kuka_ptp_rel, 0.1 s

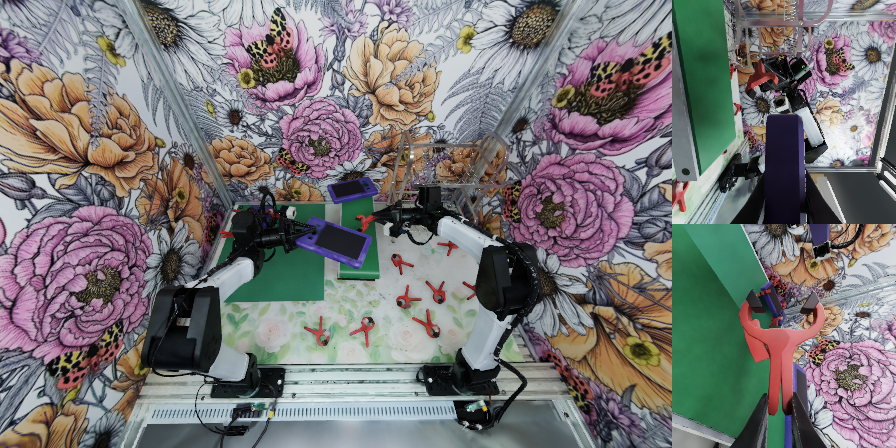R joints 8 111 84 -9 -64 -105, 453 -89 224, 23 94 -26, 39 16 91, 18. L joints -2 90 48 43 77 -91, 347 125 277, 19 -98 0, -1 0 100, 22. Camera -65 58 796, 65 -1 -76, -1 -100 0

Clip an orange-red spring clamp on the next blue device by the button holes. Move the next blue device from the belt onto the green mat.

R: PTP_REL {A1 1.01, A2 2.19, A3 2.19, A4 3.59, A5 -0.77, A6 1.38}
R: GRIP(0.4)
L: GRIP(0.0)
